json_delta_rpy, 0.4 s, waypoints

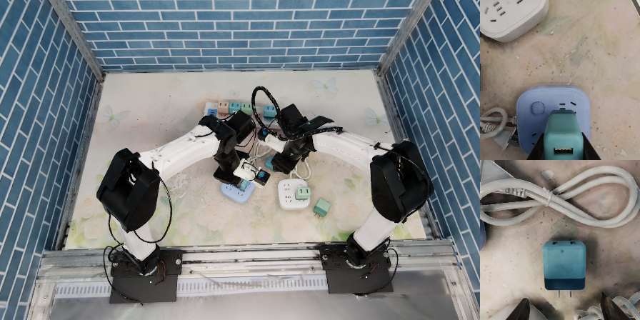R 298 -111 58, 14 20 -97, 82 -58 0, 60. L 216 29 96, -16 -29 -94, -86 52 -1, 26. Camera -131 50 901, 46 -3 -89, -3 -100 1

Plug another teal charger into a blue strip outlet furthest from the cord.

{"right": {"position": {"x": 4.6, "y": 7.2, "z": -25.7}, "rotation": {"roll": -0.1, "pitch": 0.4, "yaw": -0.1}}, "left": {"position": {"x": -4.3, "y": -5.5, "z": -6.8}, "rotation": {"roll": -0.1, "pitch": 0.3, "yaw": 1.0}, "grip": 0.00}}
